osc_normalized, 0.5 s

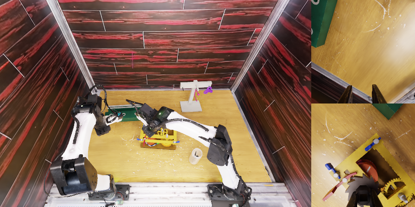R 280 103 149, 25 26 -93, 72 -69 0, 18. L 268 337 183, 19 1 -98, -85 -51 -16, 23. Camera -124 62 885, 63 0 -77, 0 -100 -1

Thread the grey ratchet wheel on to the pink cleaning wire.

[0.148, -0.308, 0.176, 0.001, -0.345, 0.002, 1.00, 0.000, 0.000, 0.000, 0.000, 0.000, 0.000, 0.50]
